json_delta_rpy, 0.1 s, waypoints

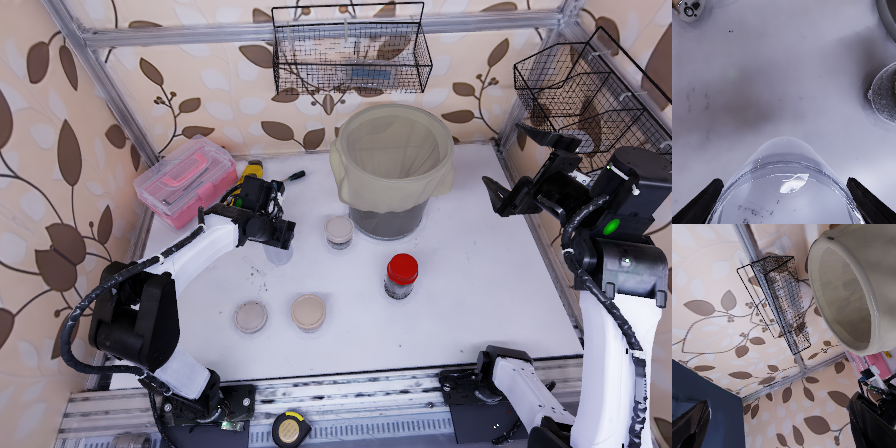R 273 -276 441, 92 36 -17, -29 33 -90, 92. L 373 156 109, 45 -18 -87, -37 -93 0, 79. Camera -129 20 871, 56 -2 -83, -6 -100 -2

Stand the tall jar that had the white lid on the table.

{"right": {"position": {"x": 1.1, "y": -0.1, "z": 0.3}, "rotation": {"roll": 0.0, "pitch": 0.4, "yaw": 0.4}, "grip": 1.00}, "left": {"position": {"x": -3.9, "y": 5.7, "z": -11.1}, "rotation": {"roll": 0.7, "pitch": 2.0, "yaw": 0.5}, "grip": 0.41}}
